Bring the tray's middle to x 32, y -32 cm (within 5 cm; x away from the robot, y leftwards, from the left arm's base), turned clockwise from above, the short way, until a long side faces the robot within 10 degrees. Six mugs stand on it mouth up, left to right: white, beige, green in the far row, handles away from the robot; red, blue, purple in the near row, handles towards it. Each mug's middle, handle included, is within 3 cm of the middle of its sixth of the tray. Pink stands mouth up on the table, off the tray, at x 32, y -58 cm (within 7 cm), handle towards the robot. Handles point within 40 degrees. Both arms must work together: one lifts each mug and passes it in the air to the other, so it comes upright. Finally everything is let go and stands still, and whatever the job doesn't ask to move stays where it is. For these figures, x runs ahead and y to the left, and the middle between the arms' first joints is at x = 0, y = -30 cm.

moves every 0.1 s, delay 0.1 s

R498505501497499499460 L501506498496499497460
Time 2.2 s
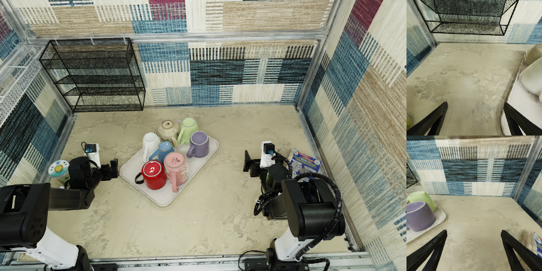C550 R547688388490515598599502510095 L396703387498548588600500502094

R497510503495498499460 L501512495493497495460
R492517513490495497460 L505518495486494488460
R487520524487492496472 L508520496480490483473
R481518539485489494482 L514512500477486478484
R477518545483487494500 L518507500474484476500
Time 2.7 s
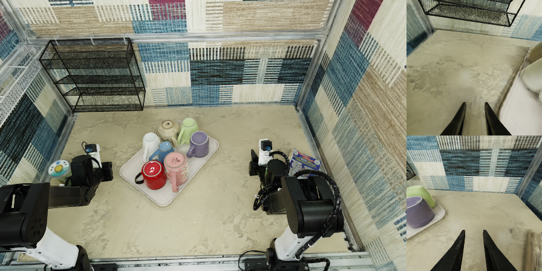C550 R545692394486525596599501514028 L399706387500560580599487509029

R472517546482485494500 L520503494471480476500
R468518544481483494500 L519500487469478477500
R467519538480483494500 L519497477468476479500
R467518534480482494500 L517495469466474481500
R467516528480482495500 L515491459465473485500
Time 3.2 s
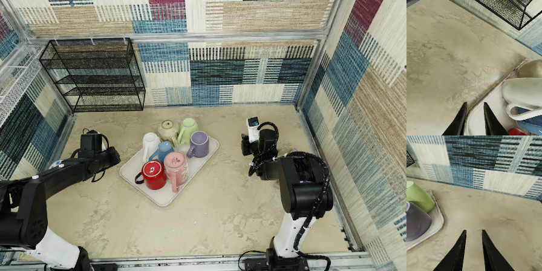C550 R536693415473542587595498531028 L408699389505579562587466536029

R467514525480482496500 L513485454465472487500
R466513519480482496500 L510479450467472491500
R466511515480482497500 L508475448469472493500
R466509509480481497500 L506474455475477496500
R466508505480481498500 L505475462480481498500
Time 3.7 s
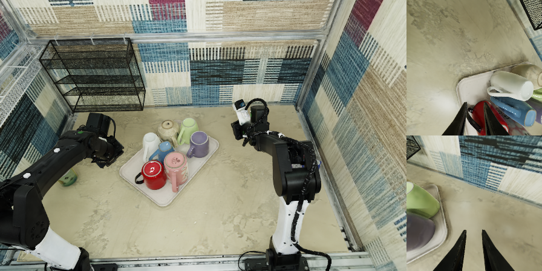C550 R526692428461557572588500548028 L416684380505592539567468567029

R467506499480481499500 L501485472486487500500
R467505494480482500500 L499492480490491501500
R467503489480482500500 L496500485492494502500
R467501485480482501500 L496501489494496503500
R468499480480482501500 L496501493496498503500
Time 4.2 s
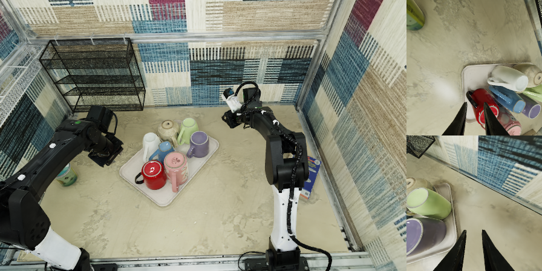C550 R516688433450568553578508563028 L418680374504595531559473576029

R470498475480482502500 L497500494497498503500
R471497472480482503500 L496500495497498502500
R472496469481483503500 L496500495497498502500
R475495472484485503500 L497500496497499502500
R477495474487487503500 L498500498
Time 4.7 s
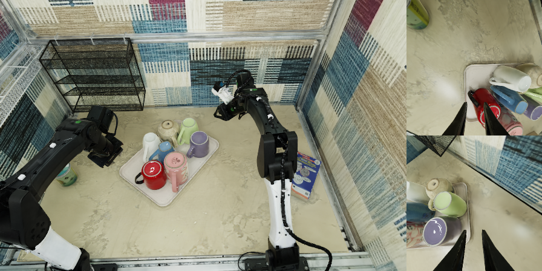C550 R507682430441574533566519573028 L417680373502596529559475577029

R481497480491490503500 L499500498
R485499484493492503500
R489503487494494503500
R491504491495495503500
R492505491496496502500
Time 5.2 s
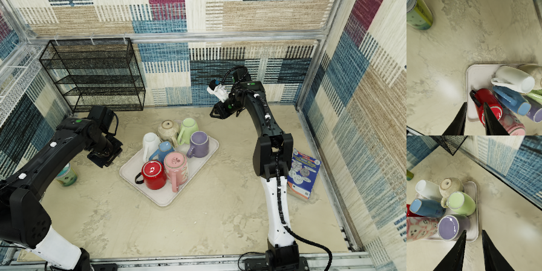C550 R504680427439574526561523576028 L417680373501596527559477578029

R492504493497496502500
R492503494497497502500
R492503494497497502500
R493503495498497502500
R494501496499498502500
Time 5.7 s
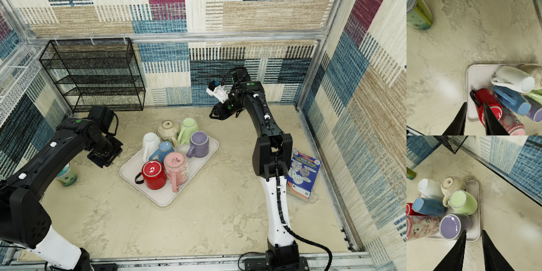C550 R503680426437574524559526576028 L417680373501596527559477578029

R497500498
hold
hold
hold
hold
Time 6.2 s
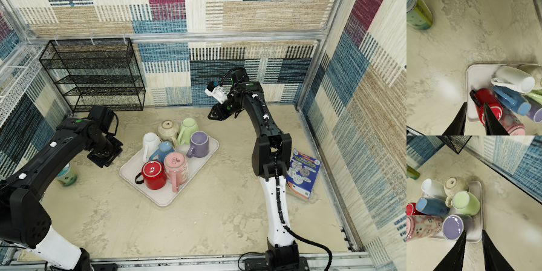C550 R502681425436574522558527577028 L417680373501596527559477578029

hold
R501498501
R501497501
R501496501
R501494501
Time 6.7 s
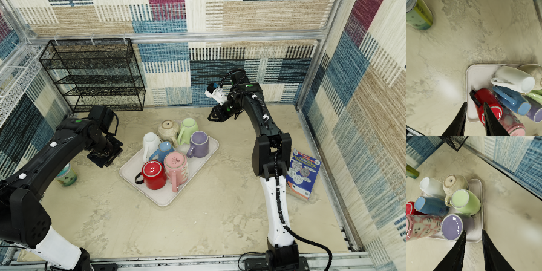C550 R502682425436574521558528577028 L417680373501596527559477578029

R501494501
R501494501
R501494500
R501494500
R501495500
R501495500
R500497500 L500502500
R499500501 L500505500501500499500
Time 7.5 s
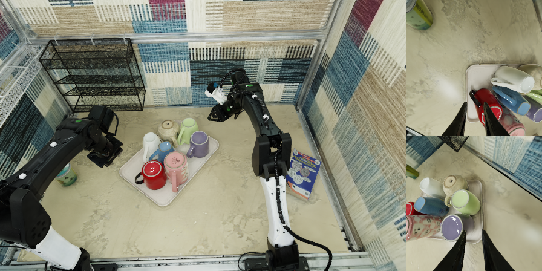C550 R502681425436574522558527577028 L417680373501596528559477577029

R497515500502500500500 L500517499502500499500
R495530499502500500500 L500530498503500499500
R495546500 L500545497
R494551506504500500500 L501549502503500499500
R494554509505500500500 L502552506504500499500
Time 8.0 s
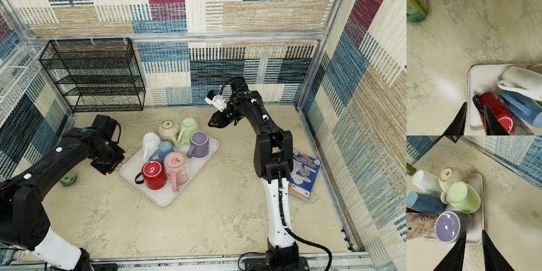C550 R502694423436574521558528577028 L417693371501596527559478578029

R495554510505500500500 L502553509505500499500
R495548511505500500500 L502552509503500499500
R496546510504500500500 L502548508
R496545507 L502534509503500499500
R497545503 L501525507503500499500
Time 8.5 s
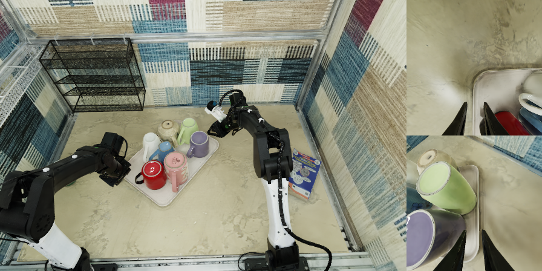C550 R502705425435571526557523579028 L417711372502596529559476577029

R497543501497500499500 L501519504
R498541499496500498500 L500519501
R498537498496500498500 L499518497
R498535496495500498500 L499516496
R498533495495500498500 L498512495
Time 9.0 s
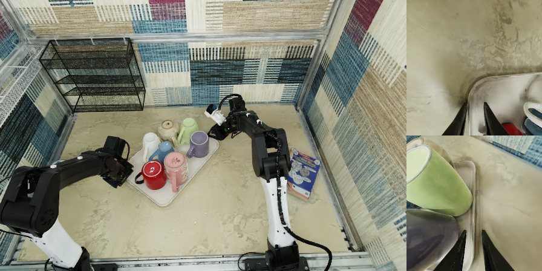C550 R501710426435571528557522579028 L418715374503595532559472576029

R498531495495500498500 L498511494
R499531494494500498500 L498512493
R499531494494500498500 L498512492497500500500
R499531494494500498500 L498512492497500500500
R499527494495500498500 L498511492497500500500
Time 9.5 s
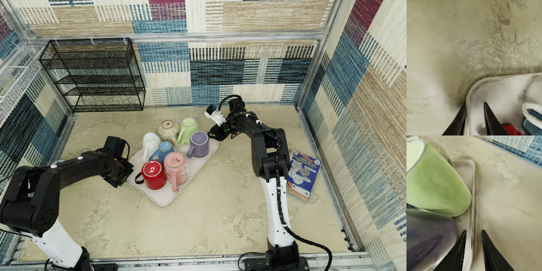C550 R501714426435571526557523579028 L418715375503594534559471576029

R500517496497501499500 L498511492496500501500
R501512496497501498500 L498512492496500501500
R501512495496501498472 L498511492496500501472
R501512494496501498472 L498511492496500501472
R502510496497501498490 L501509497499500499490
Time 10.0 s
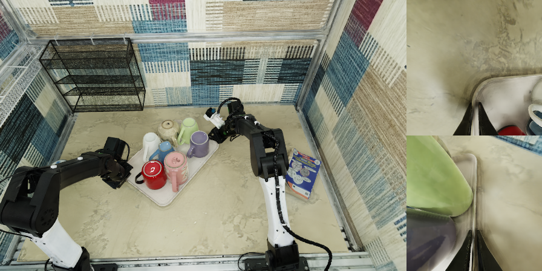C550 R500715426433570525556525579007 L416715373500595531559474577006

R504510497498501497494 L503508499499500498495
R504510498498501497494 L503508499499500498495
R504510498498500497494 L503508499499501498495
R504510497498500497494 L503508499
R504510497498500497494 L502508499
R504510498498500497494 L502508499
R504510498498500497494 L503508499
R504509498498500497494 L503507499
R504508498498500497494 L503506499
R504499500498500497494 L503497502
R503489502498500497494 L503488504
R503487503499500497494 L503486504
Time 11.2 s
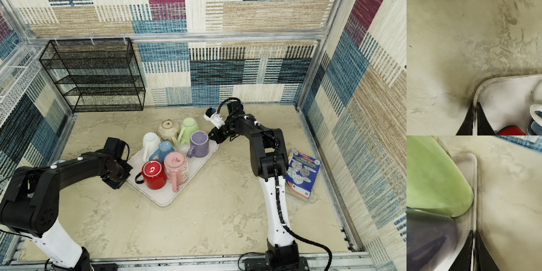C550 R500715426434571524557526578007 L416715373500595531559474577006

R503486503 L503485505
R503486502 L504485506
R503485503 L504485506
R503486503 L504485506
R503485503 L504485506
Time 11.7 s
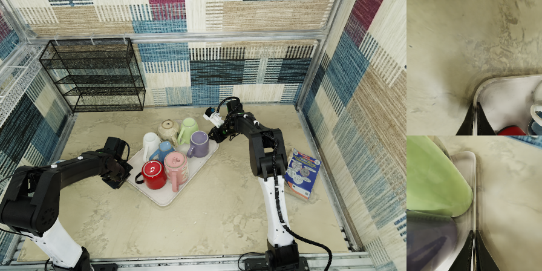C550 R500715426435572523557527577006 L416715373500595530559475577007

R503485503 L504485506
R503485503 L504486506
R503486504503499499494 L504488506502500498494
R502486504504499499494 L504490506503500497494
R502486506504499500494 L503492505503500498494
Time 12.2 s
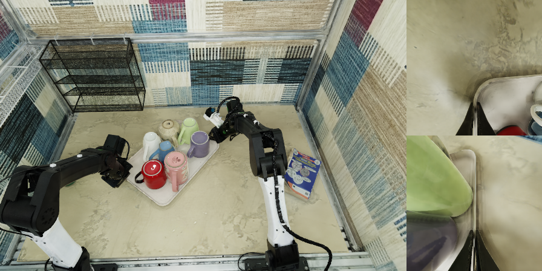C550 R500715425436574521558528577007 L417714373500596527560478577007

R501487506505500500494 L503493505503500498494
R500487506505500501494 L502493506504500499494
R500487507505500501494 L501493506504499499494
R500487506505500501494 L501493506504499499494
R500488506505500501494 L501494506504499499494
R500488506504500501494 L501494506504500499494
R499488506504500501494 L501494506504500499494
R499488506504500501494 L501494506504500499494
R499489506504500501494 L501494506503500499494
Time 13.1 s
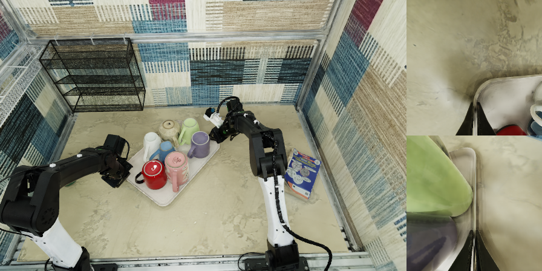C550 R500715425437574521558528577007 L417713373502596527560477577007

R499489506504500501494 L501495506503499499494
R499489506504500501494 L501496506503500500494
R499489505504500501494 L501496506503500500494
R499490505504500501494 L501496506503500500495
R499490505504500501494 L501497506503500500495
R499490505504500501494 L501497505
R499490505504500501494 L501497505
R498490505504500501494 L500498505
R498491504503500501494 L500498505
R498491504503500501494 L499498505
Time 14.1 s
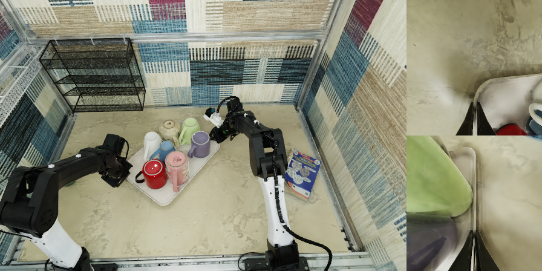C550 R501715425437575521558527577007 L417713373503596528560476577006

R498491504503500502494 L499499504
R498491504503500502494 L499499502
R497491503503499502494
R497492503502499502494
R497493503
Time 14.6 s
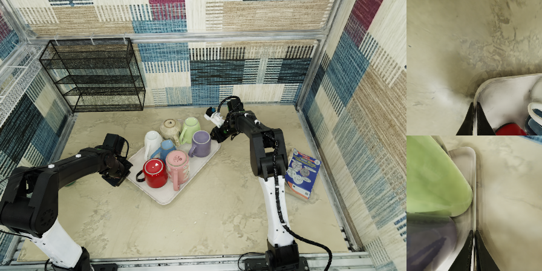C550 R502714425438575523559526577007 L418712374503595530560474576006

R496494502
R497494502
R497494502
R497494502
R497494502
R497494502
R497494502
R497494502
R497495501 L499501499
R497497500 L499502498
R498499499 L499503497
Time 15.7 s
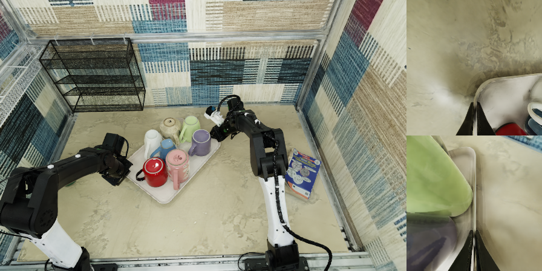C550 R501713426437574524559525577007 L418712375503595531560473576006

R498499499 L499503497
R498499499 L499503497
R498499499 L499503497
R498499499 L499502497
R498499499 L499502497
R498499499 L499502497
R498499499 L499502497
R498499499 L499502497
R499499498 L499502498
R500499497500501501494 L499502498
R507499489500504501494 L500502500498503501495
R513500482500507501494 L501502502499507501495
R522500469500512501494 L504502506499512500495
R528498462501516501494 L506503510500516500495
R531497455501519501494 L507503514500519500495
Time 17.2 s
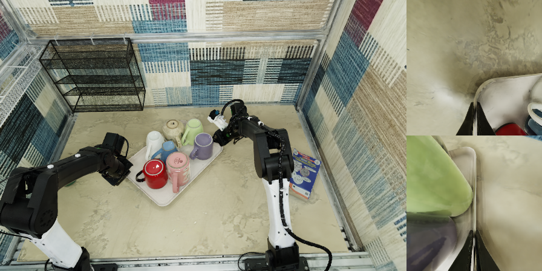C550 R507714417439574528565526571007 L419711374505596529567475570006

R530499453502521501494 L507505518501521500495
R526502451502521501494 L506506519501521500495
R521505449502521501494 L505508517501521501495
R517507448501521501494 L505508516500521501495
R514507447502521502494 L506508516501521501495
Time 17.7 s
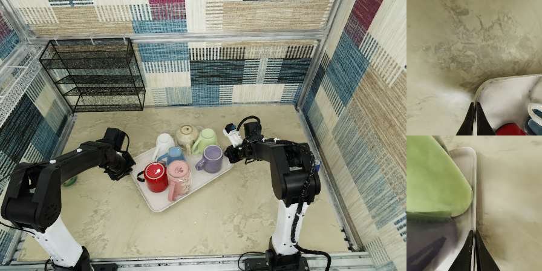C550 R518706399447570548580523555000 L421708380512595530581473552000

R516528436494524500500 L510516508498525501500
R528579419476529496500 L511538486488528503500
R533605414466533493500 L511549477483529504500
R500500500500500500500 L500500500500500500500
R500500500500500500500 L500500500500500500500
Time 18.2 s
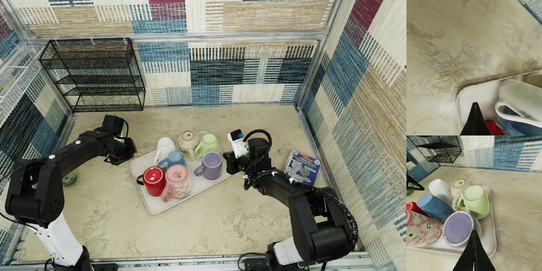C550 R512687382442548565581524554000 L424700392517590540589469533000

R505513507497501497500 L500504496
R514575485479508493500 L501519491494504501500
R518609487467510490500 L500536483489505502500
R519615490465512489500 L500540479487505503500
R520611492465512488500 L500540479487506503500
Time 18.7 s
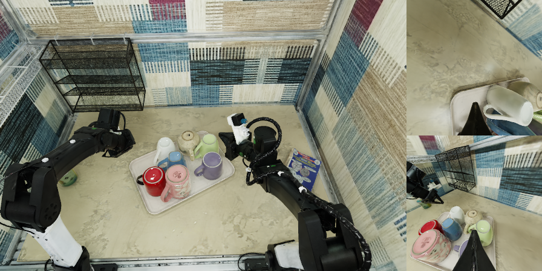C550 R509662386432524570574514566000 L424691396517585550586463534000

R520611493465513488500 L500540479487506503500
R520604494467513489500 L500539480487506502500
R519589493472512490500 L501534482489505502500
R516568495478510491500 L501522487492504501500
R513544497485508493500 L501508494497502500500
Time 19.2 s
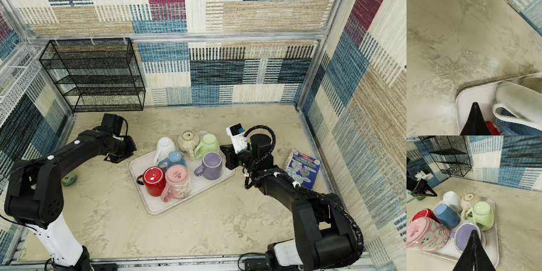C550 R511684384438543566578523558000 L424701391516590540589469535000

R510525500491506495500
R506513500496504497500
R504507500498502499500
R501504500
hold
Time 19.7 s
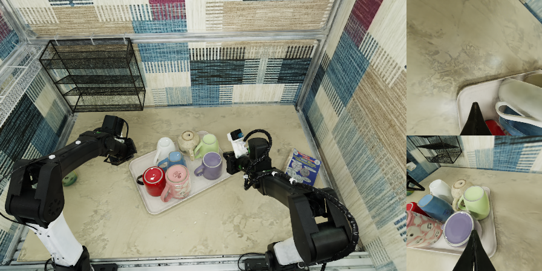C550 R514690384444551565582523552000 L424701391517590539589469534000

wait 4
R499498500
R500498500
hold
hold
R499498500
R500498501
R501499497498500500500 L500502491495500500528
R502501494495499499500 L500503482490500499528
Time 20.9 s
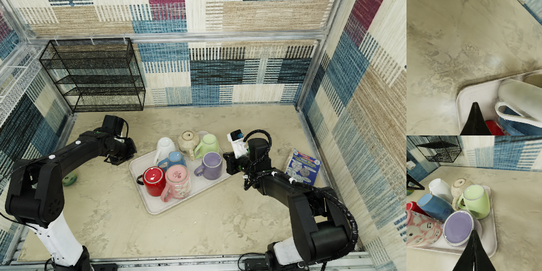C550 R514690384444551565582524552000 L424701391517590540589469534009

R505490495495499498500 L500498468482499498519
R507477497497500498500 L500490458476498496500
R507474502496500496500 L501474460476497495500
R507480505493500494500 L500465462476496494500
R506494507485499490528 L499467471482496495500
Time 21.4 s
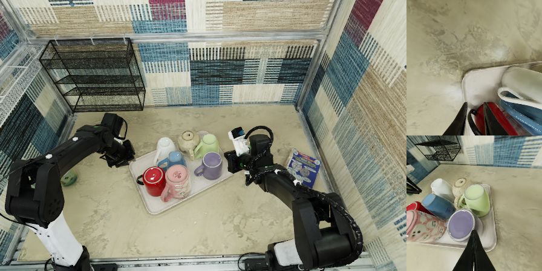C550 R515685384444556562582526551000 L425695382520596521587473541028

R507504508479498487528 L499473478487497496500
R508509509476497485519 L499486482490498498500
R510510507474497483500 L499491487493499499500
R512510501474496483500 L499494491495499499500
R513510497473496483500 L499495494496499499500
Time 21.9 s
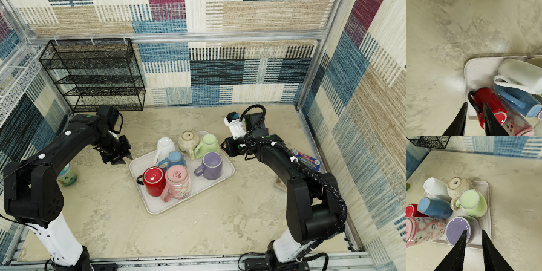C550 R515683392451575545584526548027 L425689378522597513586474545028

R514512490473495483500 L500495496
R514512486472494483500 L499495498
R514512483472493483500 L499495498
R514511482473492484500 L499497498
R513510483477492487500 L500500498
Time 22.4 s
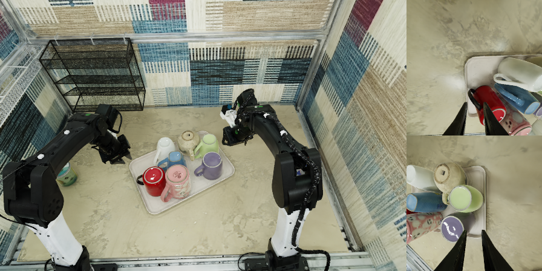C550 R517685395462590520585525546027 L425688377523597512585474546028

R512509485481493489500 L500502498
R509506487486494491500
R507503491491496493500
R507501491494497495500
R506500491495498496500
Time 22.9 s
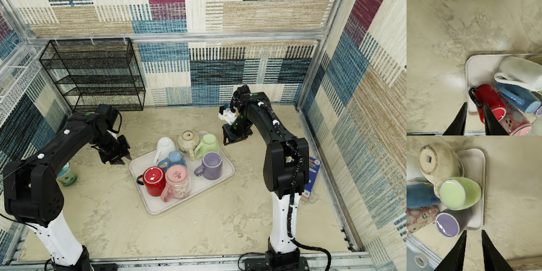C550 R518687395468595507585525546027 L425688377523597511585475547028

R505500492496498497500
R505500493497498497500
R505500494497498497500
R505500494497498497500
R504500495497498497500
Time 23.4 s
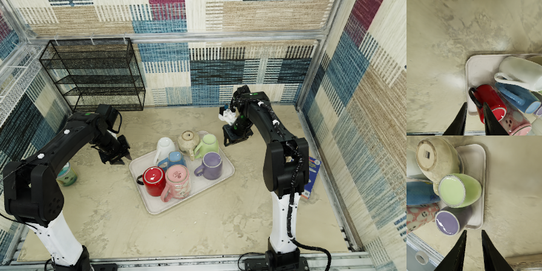C550 R519687394469595505585525547027 L425688377523597511585475547028

R503501497498499498500
R502501497
hold
hold
hold
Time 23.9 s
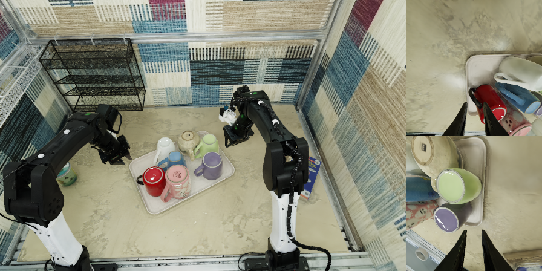C550 R520687393471596503585524547027 L425688377523597511585475547028

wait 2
R499502501 L500502500
R499505500 L500505499501500500500
R500518500 L500518499
R501531499 L500531498502500501500
R501546500 L500546498
R499551504 L501553501
R498550509504499501500 L501550506504500500500
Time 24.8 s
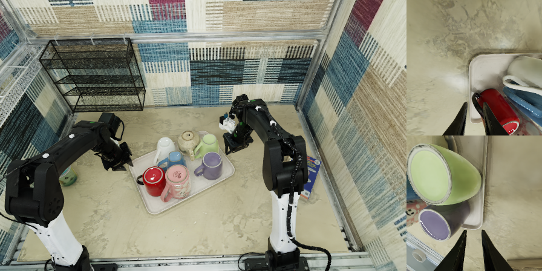C550 R520700390472596498585526546027 L424701374523597509585476547028

R498548511505499501500 L502547508504501500500
R498539512505499501500 L502534508504501500500
R498531509504500501500 L501523508504500500500
R498522508504500501500 L501517506504500501500
R499519506503500501500 L501517503
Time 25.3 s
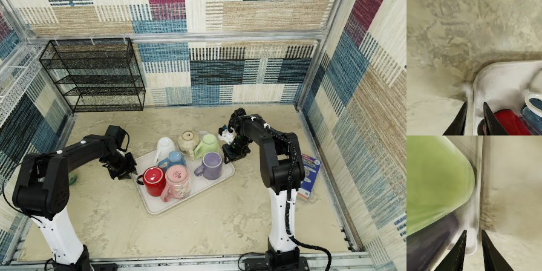C550 R520714392472596500585525547027 L425714377523597511585474546028

R499516504 L500516499
R499515502 L500514497
R499514502 L500513497
R499514502 L500513497
R499514502 L500513497
R499514502 L500513496
R499514502 L500513497
R499514502 L500513497
R499514502 L500513497
R499514502 L500513496
R499514502501500501472 L500513497500501501472
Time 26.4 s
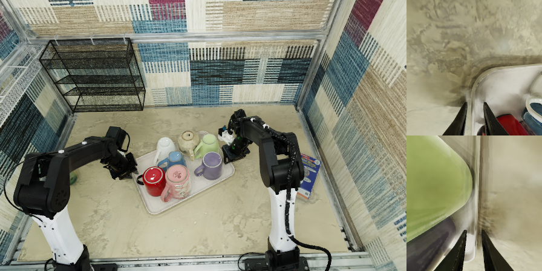C550 R520715392471596501585525547027 L425715377523596512585474546028

R499514502501500501472 L500513496500501501472
R499513499500500500490 L501511496499501501490
R501513499500499499494 L501510496499500500495
R501513499500499499494 L501510496499500500495
R501513499500500499494 L501510497499500500495
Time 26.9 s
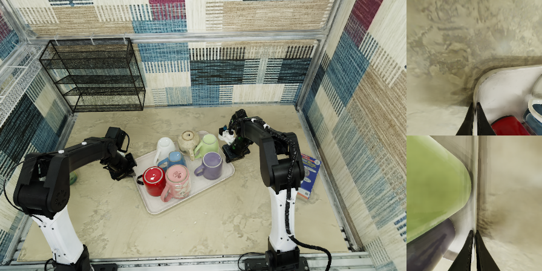C550 R520716393469595502584526547007 L424715377523596513585474546006

R501513499 L501511496
R501513499 L501511496
R501513499 L502511496
R501513499 L502511496
R501512499 L502510496
R501511500 L501509497
R501501502 L501499499
R501491504 L501489501
R501489504 L501487501
R501487505 L502485503
R501487505 L502485503
R501487506503499499494 L502485503
R501487506503499499494 L502485503
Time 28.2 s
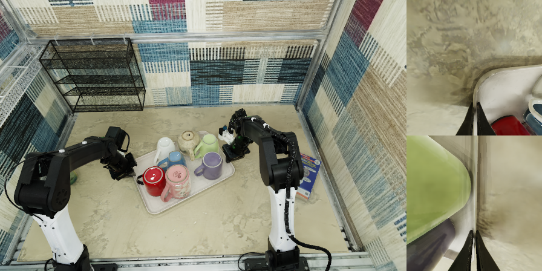C550 R520716393470595500585527546007 L424715377523597512585474545007

R501487506503500499494 L502485503
R501487506503500499494 L502485503
R501487506503500499494 L501485503
R501487506503500499494 L502486503
R500488506503500499494 L501487503
R500488506504500499494 L501488503
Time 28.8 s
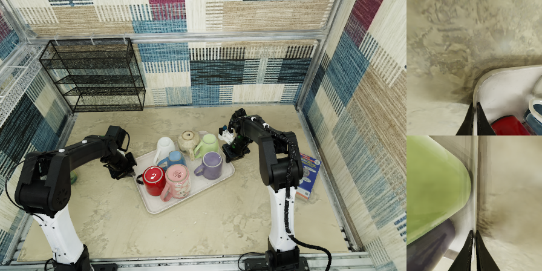C550 R520715393470595499584528546007 L424715377522597510585475546007

R500489506504500499494 L501490504
R500490507505500499494 L501491504503499500495
R500490507505500500494 L501492504503499500494
R500490507505500500494 L500492505503499500494
R500491506504500499494 L500493505503499500494
R500491506504500499494 L500493505503499500494
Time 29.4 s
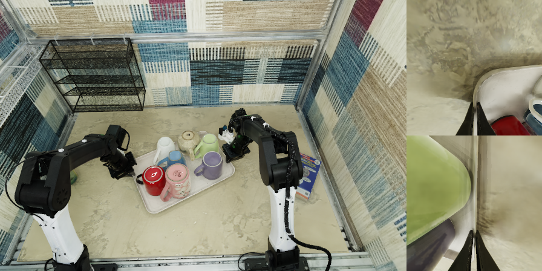C550 R520715392470595498585528546007 L424714377522597509586476546007

R500491505504500500494 L500493505503499500494
R500492505504500500494 L500494505503499499494
R500492505503500500494 L501494505503500499495
R500493505503500500494 L501495505503500499494
R500494504 L501497505
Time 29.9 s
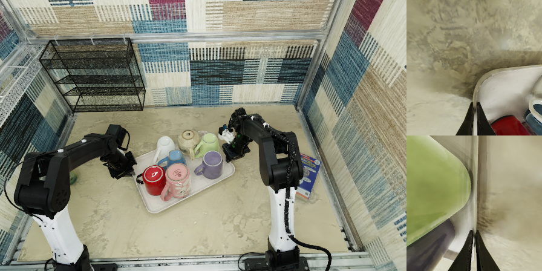C550 R520714393471596499584526547007 L424713377522597510585476546007

R500496503 L501499503
R500498502 L501500502
R499499502
R499499502
hold
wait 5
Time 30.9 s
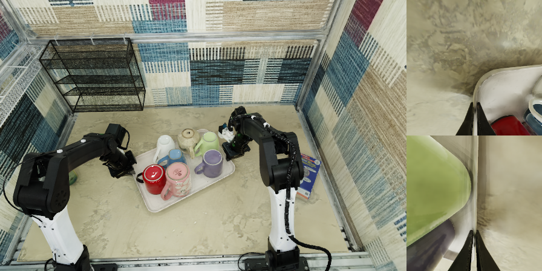C550 R520713394471596501585525547007 L425712377522597512585475546007

R500500499
R500500498
R501500491500503501494 L501501501500503500495
R503501485500505501494 L501501501500505500495
R505502473499508502494 L502501501500508500495
R506505465498511502494 L503503500499511501495
R505508459497512502494 L503505500498512501495
R505510456497513502494 L503507500497513501495
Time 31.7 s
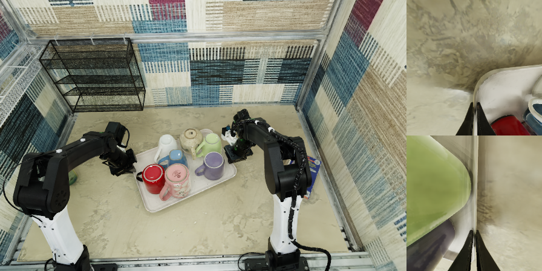C550 R522710386472596507589523540007 L426710379524596512589473537006

R503511455497514502494 L504509501497514501495
R502513455496514502494 L504512501496514501495
R500514455496513502494 L504514500496514502495
R499515455496513502494 L504514499496513502495
R497515454496513502494 L503514499496513502495
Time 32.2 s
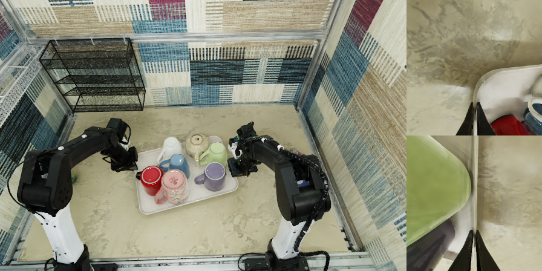C550 R524710370473595513594523523007 L428709381526596509594472520006

R495515454495513502494 L503514498496513502495
R494515457495513502494 L502515498495513503495
R493516459495512502494 L502515498495512503495
R494517466495510502494 L501515498495510503495
R494517472495508501494 L500516496495508503495
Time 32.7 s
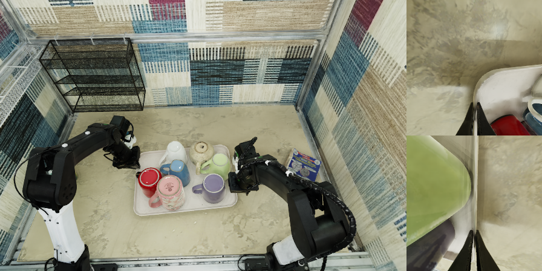C550 R523709356476595518597523508007 L430708382527596505596472504006

R495517481495505501494 L498517496495505503495
R496517487495503501494 L498517496495503503495
R496521491495501502494 L498521496496502503495
R497525493496501502494 L498525496496501503495
R497527493496500501494 L498527496496501503495
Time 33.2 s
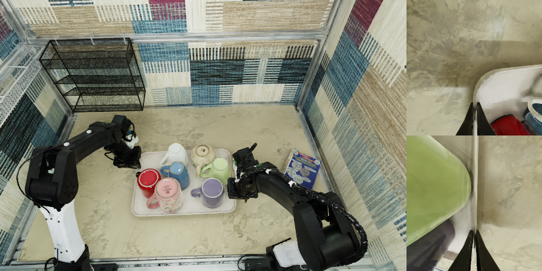C550 R522710353476595519597524504007 L430708382527596504596473500006

R497527492495500501494 L498529495495501503495
R497524492494500501494 L497528493495500502495
R497523492494500501494 L496526492494500503495
R497522492494499501494 L496525491494500503495
R496522492494499501494 L496525491494500503495
